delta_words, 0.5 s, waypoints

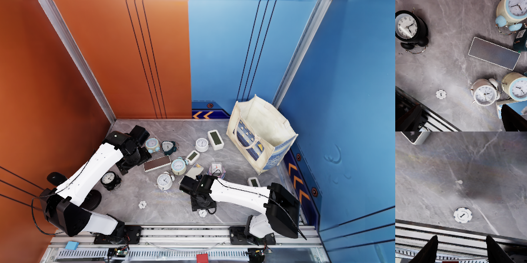R 22 812 234, -3 100 6, 98 2 17, 60. L -289 690 380, -16 97 20, 77 0 64, 94. Camera 901, 0 76 65, 100 0 0

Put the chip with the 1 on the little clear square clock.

R right 4 down 4 near 16 tipnear 4 tipright 2 close 1 L right 0 open 1
